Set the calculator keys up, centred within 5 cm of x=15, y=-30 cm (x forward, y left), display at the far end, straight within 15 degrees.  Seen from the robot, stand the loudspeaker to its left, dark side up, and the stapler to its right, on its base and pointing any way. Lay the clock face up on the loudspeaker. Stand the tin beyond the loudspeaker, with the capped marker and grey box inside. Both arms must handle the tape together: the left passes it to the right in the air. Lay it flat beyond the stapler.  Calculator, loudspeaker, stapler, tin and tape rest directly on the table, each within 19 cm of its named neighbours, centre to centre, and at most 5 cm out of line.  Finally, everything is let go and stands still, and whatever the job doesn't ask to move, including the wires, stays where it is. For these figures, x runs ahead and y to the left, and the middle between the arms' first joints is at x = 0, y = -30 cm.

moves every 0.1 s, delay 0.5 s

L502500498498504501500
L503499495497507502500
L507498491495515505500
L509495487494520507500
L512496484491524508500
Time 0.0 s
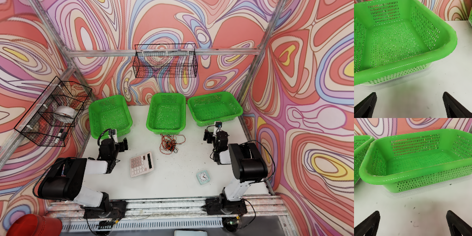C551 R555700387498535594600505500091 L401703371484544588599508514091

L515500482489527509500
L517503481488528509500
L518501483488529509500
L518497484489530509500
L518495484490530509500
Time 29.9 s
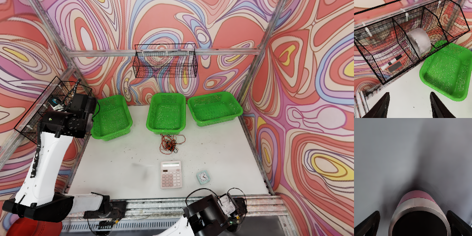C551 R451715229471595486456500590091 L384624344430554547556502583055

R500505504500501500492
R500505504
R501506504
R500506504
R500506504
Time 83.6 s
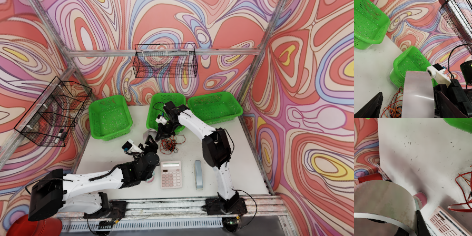C551 R467681357434571475566571526009 L455666348483516597568431524074

hold
hold
hold
hold
hold
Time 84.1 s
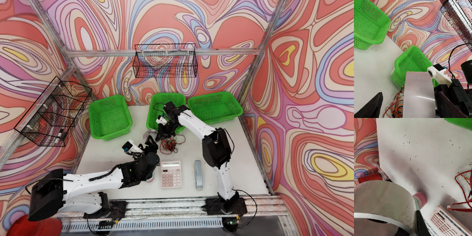C551 R468682357434571475566570525009 L455667348483517597569432524074

L494495493
L489490486
R509501500501500497492 L479483477500500500500
R518501500502501494492 L472478470499500501500
R521502499502501493492 L472482473
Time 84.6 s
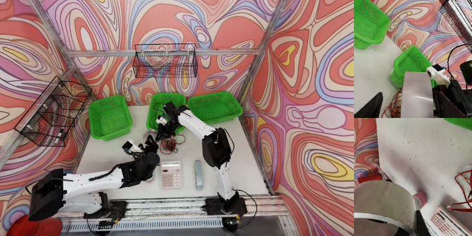C551 R468682357434571475566570525009 L455667348483517597569431524074

R533502499503502489492 L470492480495500506472
R542503500504502486492 L469501485491500510472
R550504499505502483492 L467503486489502512485
R539504499504501486492 L476503490491502509500
R540506497503501485492 L475506491489504509500
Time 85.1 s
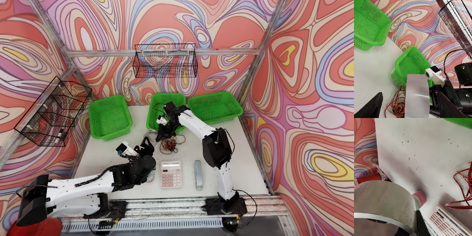C551 R469682357435572475568569525009 L451661342485518597567430523074

R543507497503501483492 L473509492486504511500
R550508496503501481492 L469508492484505511500
R541506498503501485492 L478506493488505510500
R542505497503501484492 L478508492487506511500
R544506496503501483492 L477510491485507513500
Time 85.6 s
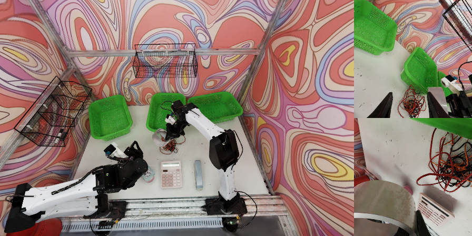C551 R482681358444581482577559525009 L442658336485524596572436527046

R551507496503501481492 L472508491484507513500
R541505497502501485492 L479505491488507510500
R543506497502501484492 L480506490487508511500
R545508497502501483492 L478508490485509512500
R551509495502502481492 L473508490483508513500
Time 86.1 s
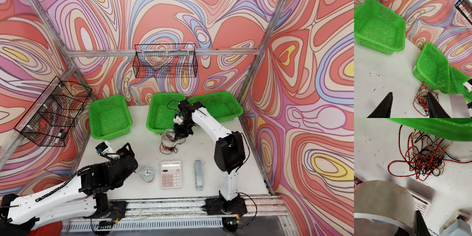C551 R496682358457589487586545525009 L432659334485536592578447534046

R553515497502503480492 L470507486483509512500
R550522497502504480492 L470508483482510511500
R544526498502504482492 L473509482483510511500
R537532501502504484492 L473510479483509509500
R532536505503505486492 L474509476484508507500
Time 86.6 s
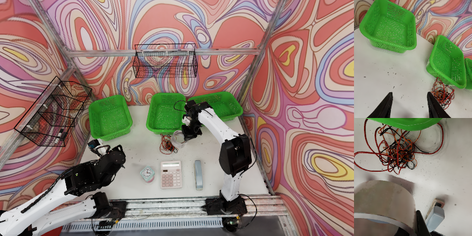C551 R511683358472596493593529523009 L422660331484548586583460538046

R529538507504505487492 L472508474485507506500
R522539507504504490492 L473508471487507504500
R515538509504503492492 L474508470488507503500
R510538509504503494492 L477507470488508502500
R507530509503502495492 L492505481492512501500
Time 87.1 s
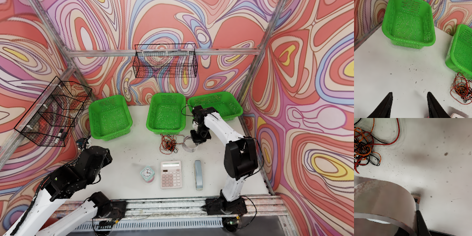C551 R528694355491599495598510517009 L406661325478563574586477545046

R507527507501502496492 L496503485493515501500
R506525506500501496492 L495503486494517500500
R507527503499501496492 L483501481494512501500
R507524501497501495492 L493501491496516501500
R507521500497501495492 L496502496497521501500
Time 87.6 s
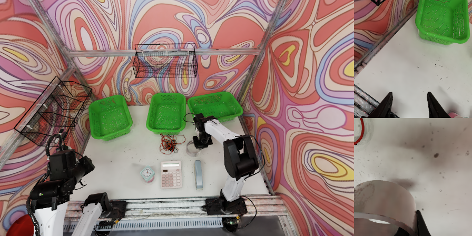C551 R532707356496600498599504515009 L387663312466574558578487562046

R507518500497501496492 L491501494498519502500
R507517499497501496493 L478500485497510503500
R508516498497501495492 L485500492498511503500
R508516497497501495493 L486501490498510504500
R508515496496501495492 L483501485499506504500
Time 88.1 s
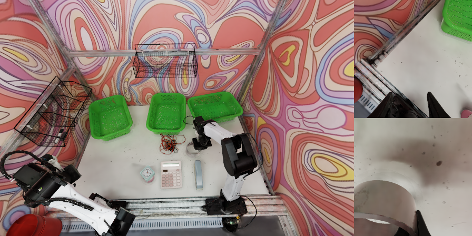C551 R532712357496600500599504515009 L379665302467581548576492565046

R508515496496501495493 L475502477498501504500
R508514497496501495493 L482502486500503503500
R508513496496501495492 L483504485500503504500
R508512496496501495493 L481504480501500506500
R508512496496501495493 L476506473501497505500
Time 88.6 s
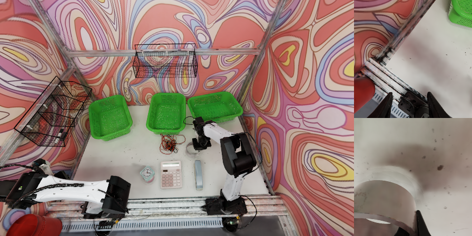C551 R532714358496600502599504514009 L371666293469585542577497564046

R508512496496501495492 L480505481501499505500
R507510496496501496493 L480506482502500505500
R505506497498501497492 L481506481502498506500
R503502498 L482507478502497506500
R502500498 L483507483502498505500
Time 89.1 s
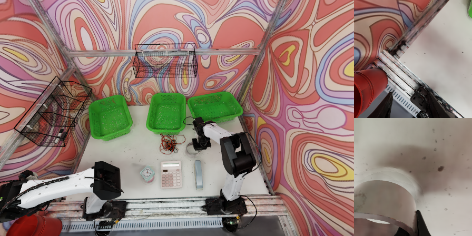C551 R532714358496600502599504514009 L364669283468587537573497569046

L486506488503499505500
L488504492503500505500
L490504494503500504500
L491503496503500504500
L492503497503500504500
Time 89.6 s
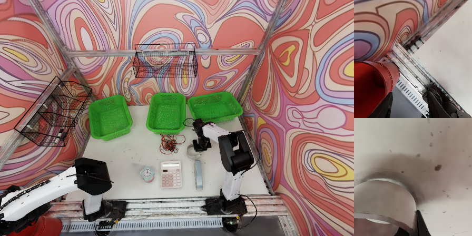C551 R533717357500600499599500514009 L358673272466588533566498575046

L493502497503500504500
L493503498504500504500
L493503498504500503500
L494502501504500503500
L495500503504501504500
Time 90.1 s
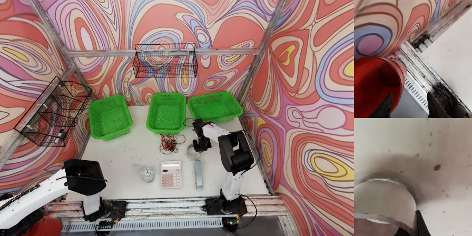C551 R534717357500600499599500513009 L354675266464588531564499577046

L496499505503501504500
L497499505503502504500
L497499506504502503500
L498499506504502503500
L498500506503501503500
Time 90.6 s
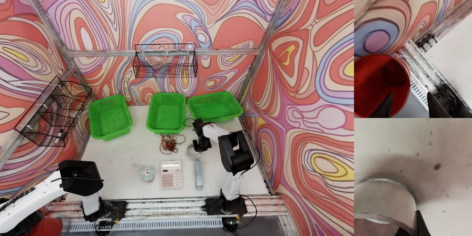C551 R534717357500600498599500513009 L353676263463588530562499579046

L499501504502501502500
L500501503
hold
hold
hold
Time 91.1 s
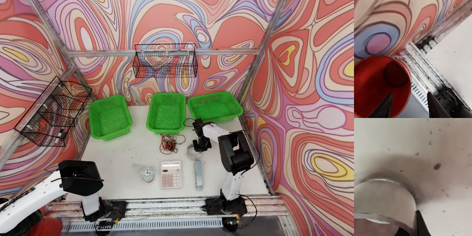C551 R534717357500600498599500513009 L352676264461587532562499578046

hold
hold
hold
hold
R499499501500500500533
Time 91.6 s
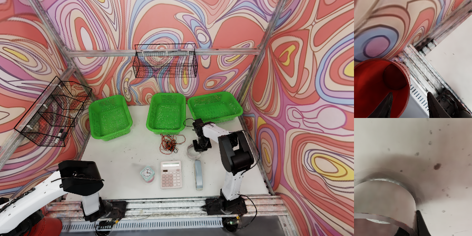C551 R534717357500600498599500513009 L352676265460586533563499578046

R500500500500500500533
R499500501500500500523
R499500501
hold
hold
R500488501
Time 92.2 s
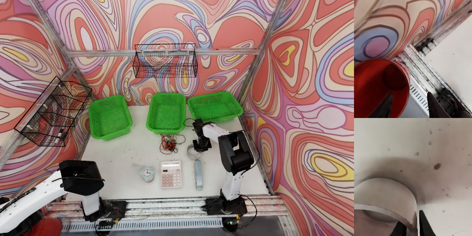C551 R534717357500600498599500513028 L352676265460586533563499578046

R499477501
R504456500502500501500
R508440500505499501500
R524437491509498502500
R537443483511496502500
R547452476512494501500
R549459473512492500500
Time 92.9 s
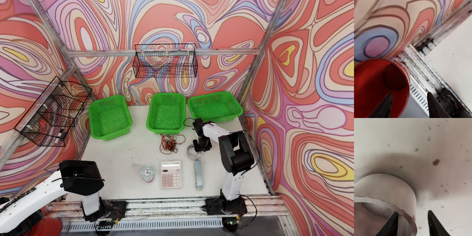C551 R534713357501600498599500513040 L352676265460586533563499578046

R539470478510490500500
R529477484508490500500
R513491491503490500500
R502500496500492500500
R497505499499493500500
